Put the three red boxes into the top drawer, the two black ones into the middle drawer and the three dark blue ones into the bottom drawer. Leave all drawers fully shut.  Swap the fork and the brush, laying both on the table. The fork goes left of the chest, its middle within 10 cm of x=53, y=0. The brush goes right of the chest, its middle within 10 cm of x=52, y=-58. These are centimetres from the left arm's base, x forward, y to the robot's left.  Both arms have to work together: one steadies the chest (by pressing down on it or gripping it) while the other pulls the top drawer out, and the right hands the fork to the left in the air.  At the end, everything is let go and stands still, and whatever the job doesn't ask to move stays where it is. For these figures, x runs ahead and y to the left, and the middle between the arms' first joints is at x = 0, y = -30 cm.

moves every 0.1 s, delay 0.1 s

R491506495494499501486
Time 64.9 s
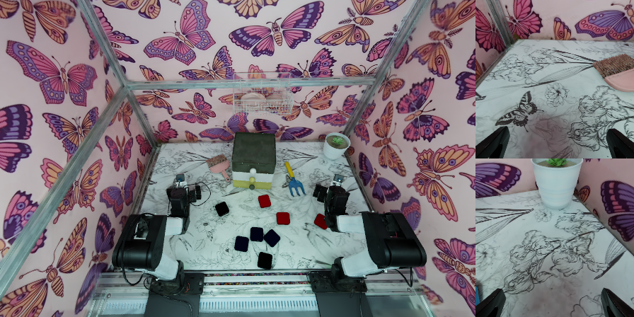C551 R606703373533542584594496465093 L433700374483537591598506516092

R482512490487498501486
R469509489486496501492
R460499492489494501500
R461495494491495501500
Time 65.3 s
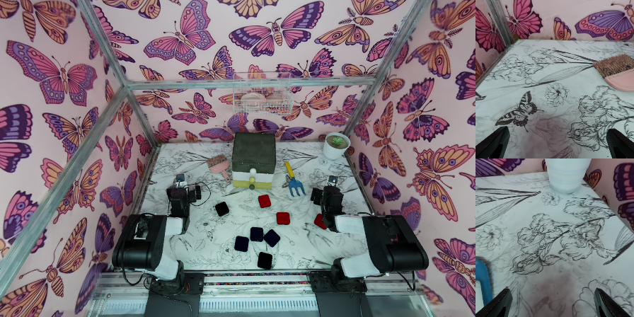C551 R597707370527553580596493472080 L433700374483537591598506516092

R463495494491495501500
R463495494491496501500
R463494494492495501500
R462496494492495501500
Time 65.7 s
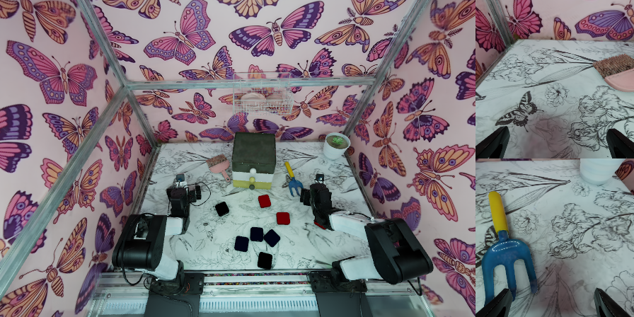C551 R582706369518561577598492483080 L433700374483537591598506516092

R462497494491495500500
R462498494491495500500
R461500494491495500500
R462503493490495500500
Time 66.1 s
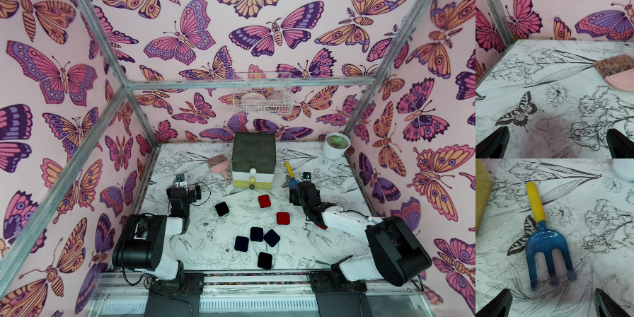C551 R568705367510566574600493493080 L433700374483537591598506516092

R461503493489494500500
R474500495492497500500
R472500495493496501500
R467501493492495501500
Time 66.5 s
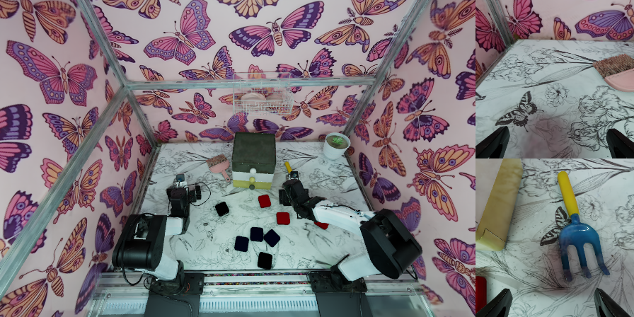C551 R558705366505572569600493500080 L433700374483537591598506516092

R458501493491493501500
R454498495491492502500
R458497496492493503500
R464497496493494502500
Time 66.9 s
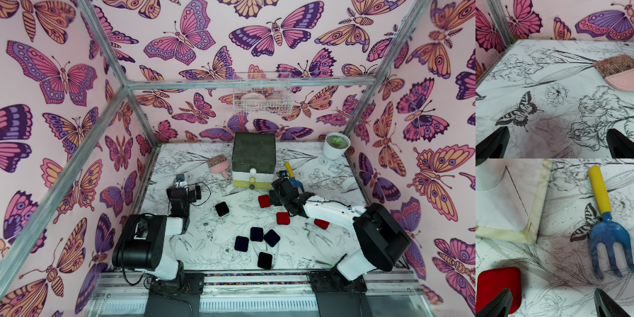C551 R543704365497577564599496509080 L433700374483537591598506516092

R472499496494495501500
R477504496495496501500
R482507496496497501500
R484509497497497501500
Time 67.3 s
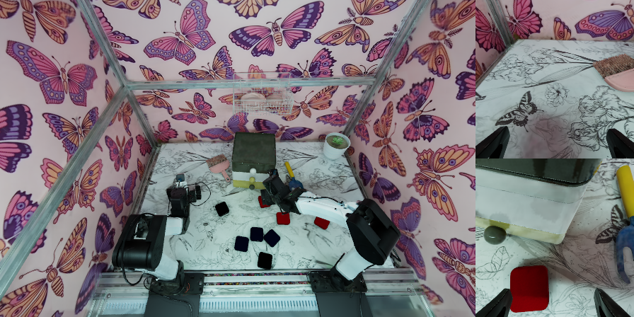C551 R536705365493579560599498514080 L433700374483537591598506516092

R485507498497497501500
R485503500499498502500
R484501502500498502500
R485501502
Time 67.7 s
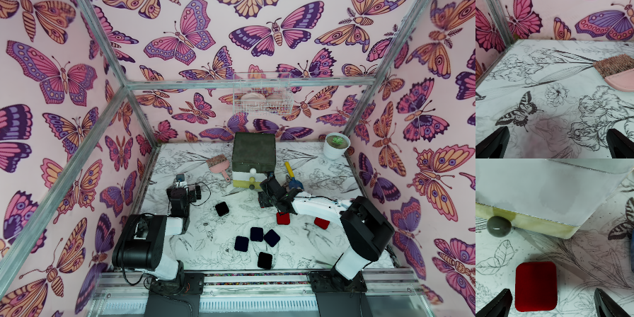C551 R533708363492581558599498517080 L433700374483537591598506516092

R484501502500498502500
R485500503
R488498503
R490496503
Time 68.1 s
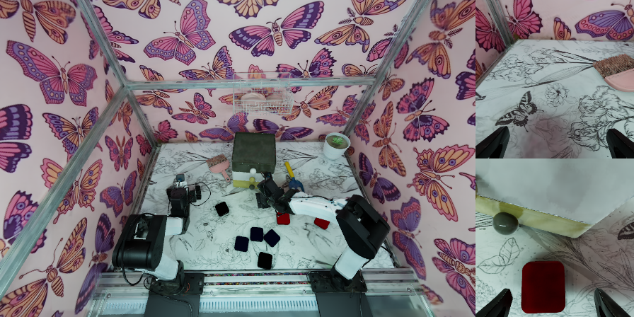C551 R531709363491582557598498519080 L433700374483537591598506516092

R492496503
R492496503
R492496503
R492496503
R494497503
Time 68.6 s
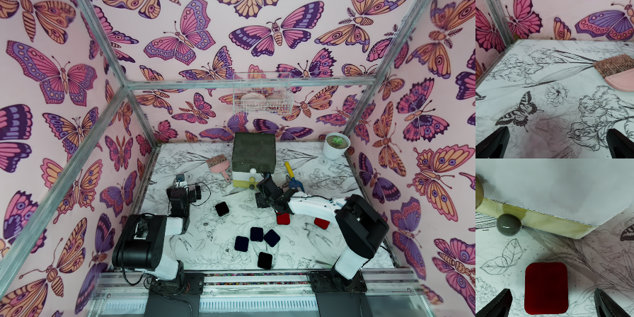C551 R530709364490581557598499519080 L433700374483537591598506516092

R497499501
hold
hold
hold
R498509503502500501500 L509501501493502500460
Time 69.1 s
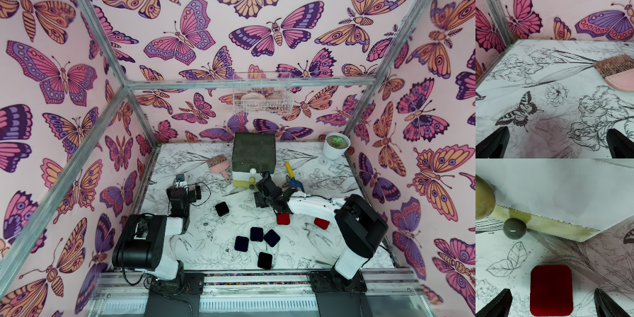C551 R529708364490581558598499519080 L433700374483537591598506516092

R497518505505500503500 L518502502486505501460
R499525502504500502500 L528490509487508500460
R503529497 L533476514492509500460
R503527497501499498500 L534474514493509500460
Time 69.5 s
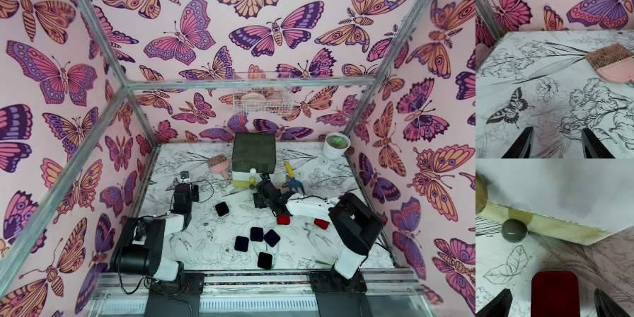C551 R528715365488580559598501519080 L440698377488546588599508509025

R503519498 L527482508493507500476
R505516497500500497500 L527482509493507499494
R508514494499500496500 L529479511493508499500
R510515493498500495500 L536473515494510499500
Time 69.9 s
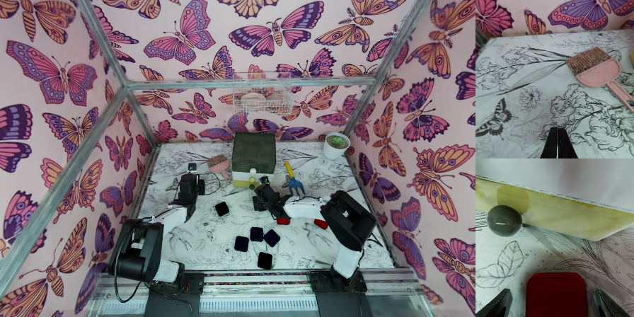C551 R527719365487579560598501519080 L448693380495552585600509501000

R511513493498500495500 L529477512496508499500
R511512493498500495460 L528482510494508499500
R511510493499500496460 L529486509492508500500
R511509493499500496460 L535480513492510499500
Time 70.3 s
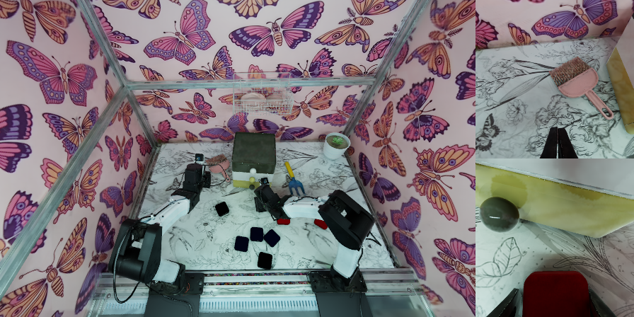C551 R527720364488580559598501519055 L457685385502555584599508493000

R511509493498500495460 L530481510495508499500
R511509493498500495460 L529482509494509499500
R511509493498500495460 L531485508492509500500
R511509493498500496490 L537480512491511500500
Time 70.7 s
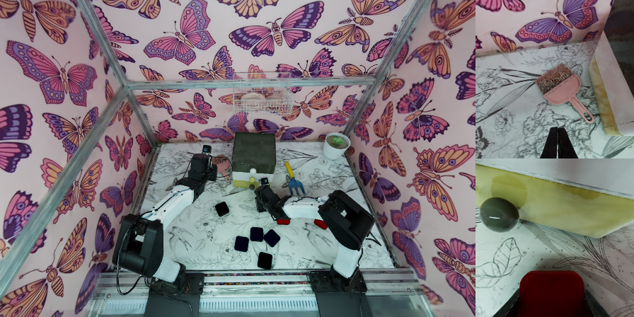C551 R527720364488580559598501519055 L466678389509558581599507484000

R511509493498500495490 L531483509494509499500
R509508493497500496490 L531484508494509499500
R507506494497500497490 L532487508493509500500
R505505495496499497490 L538482513493511500500
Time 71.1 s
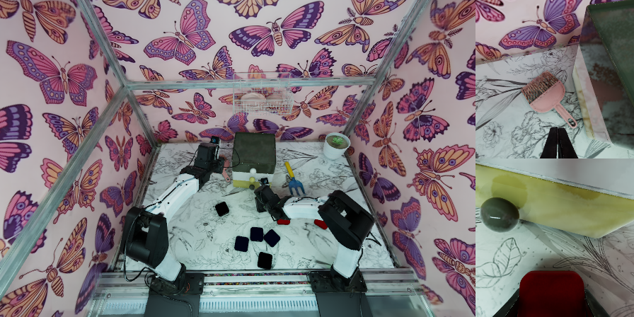C551 R527720364488579560598500519055 L475672393516562577597505476000

R505505495496499497490 L533483510494509499500
R508494494496500496490 L532485510494509500500
R510484494496500496490 L533488511494509500500
R513475494497500495490 L538487515494509500500
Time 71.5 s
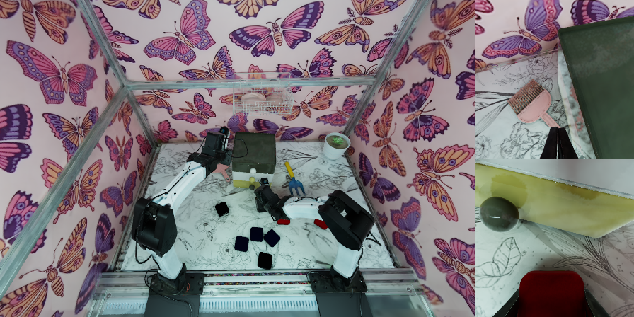C551 R528720364489580558598499519055 L485665399523564573595502469000

R502465490498498497490 L542495515495510500500
R488457490501496500490 L543501515495510500500
R480456492503495502490 L537507512496509500500
R472468487503493503490 L525506507497507500500
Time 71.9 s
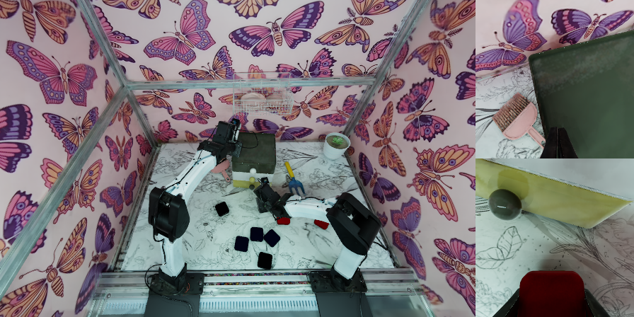C551 R526713360490582556597497523055 L498664406529566569592500461000

R469481483503492502490 L514502502499505500500
R469489483502492502490 L508495500501503499500
R466489482502492502490 L507492501502503499500
R465489483502492502490 L507492502502502499500
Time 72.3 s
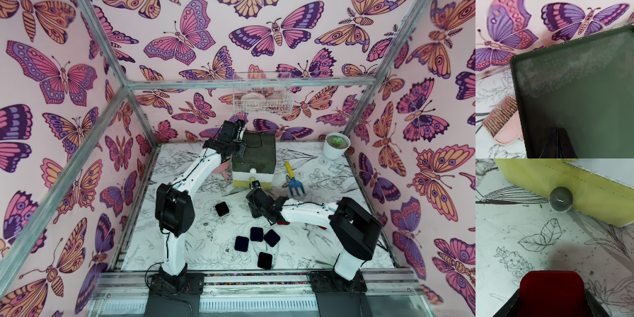C551 R517711352483582554594497534055 L499666406530568567591500459000

R467491484502493501490 L507492502502502499500
R466494481502492501490 L507492502502502499500
R466494481501491500490 L507492502502502499500
R467494482501491500490 L506494501
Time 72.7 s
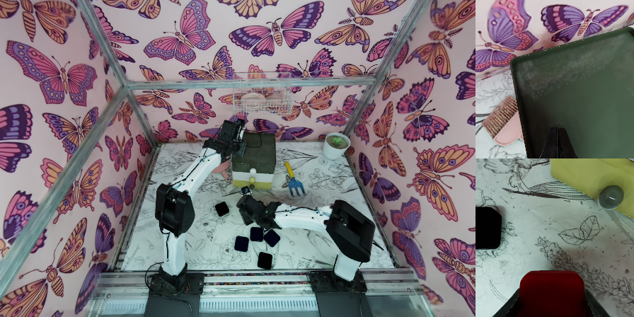C551 R506711345477582552590497544055 L500664406531567568591499459000

R465493481501491501490 L504499500
R465493479501490501490 L502503500
R466494479501490501490 L501504500
R464493478501489501490 L500502500
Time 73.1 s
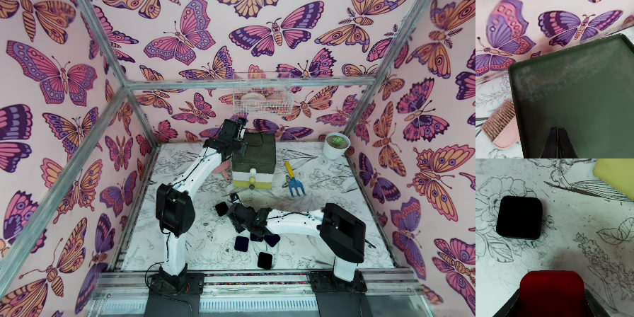C551 R495711337471582549584498554055 L501664406532566568591499458000

R462493479501489502490
R462492479501489502490
R461499479501489503490
R461505480501489504490
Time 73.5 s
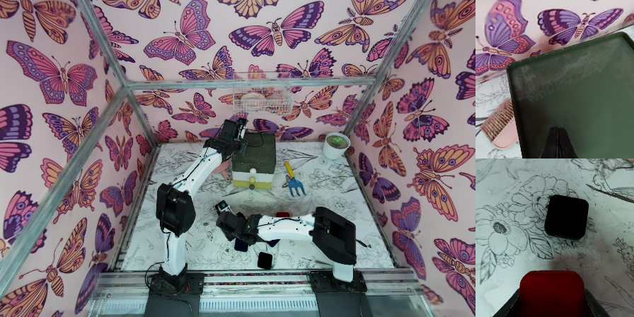C551 R484711330465581547578498563055 L501664406532566568591499458000

R467507485501491505490
R479511491501494504490
R489511496501497503490
R493507499501498503490
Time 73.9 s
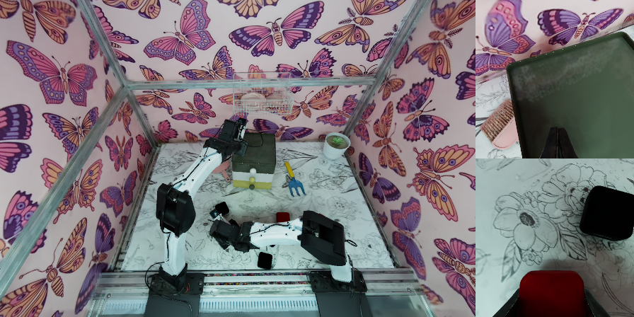C551 R478716325462581544574498568055 L501664406532566568591499458000

R497512499
R498515499
R498512499
R499511499500499500490
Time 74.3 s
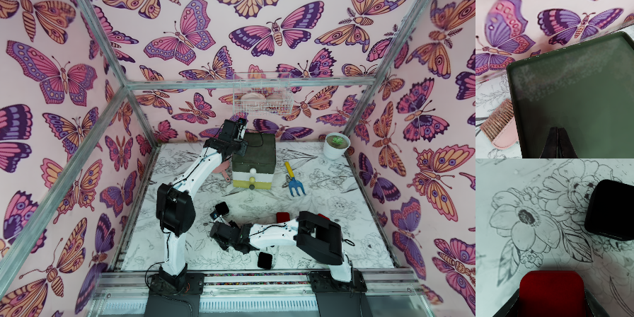C551 R478720325461581544573498568055 L501664406532566568591499458000

R500509499
R501509498
R502509498499499498490
R503510497499499497490
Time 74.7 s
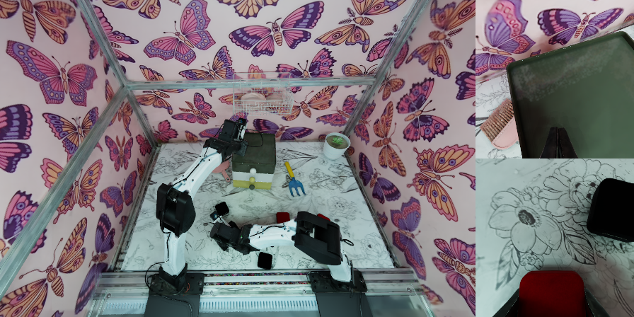C551 R478720325460580545573499568055 L501664406532566568591499458000

R501507498499499498517
R499505499499500499517
R497503499499500499516
R496499500
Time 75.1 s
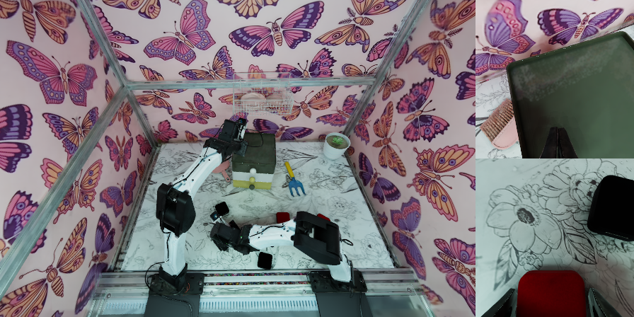C551 R478721325461580544574499568070 L501664406532566568591499458000

R496498500
R496498499
R496498500
R496498499
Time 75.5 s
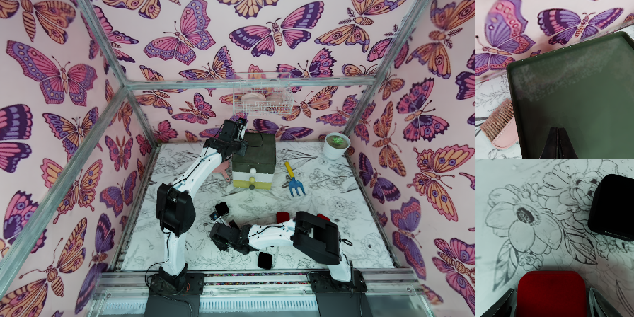C551 R478721325461581544573498568070 L501664406532566568591499458000

R496498499
R498498499
hold
hold
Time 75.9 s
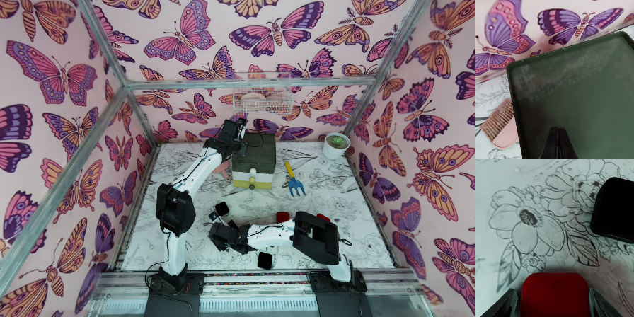C551 R477721325461581544573498568070 L501664406532566568591499458000

hold
R502500500499501500500
R504501500498501498500
R506485499
R507468499
R511449512504506502500
